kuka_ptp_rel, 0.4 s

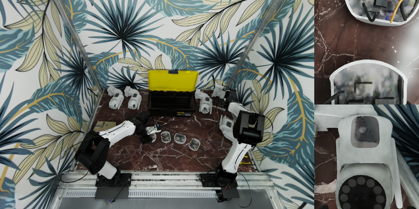R joints -15 113 79 -12 13 5, 501 -472 94, 58 -39 -72, -45 -89 11, 72. L joints -32 88 53 -40 12 39, 243 112 60, 9 -32 -94, -95 -31 1, 62. Camera -125 58 884, 62 0 -79, 0 -100 0

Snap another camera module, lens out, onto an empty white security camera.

R: PTP_REL {A1 0.11, A2 0.67, A3 -0.03, A4 0.07, A5 0.24, A6 0.41}
R: GRIP(71.8)
L: PTP_REL {A1 0.07, A2 0.04, A3 2.56, A4 -2.50, A5 0.10, A6 0.02}
L: GRIP(50.4)
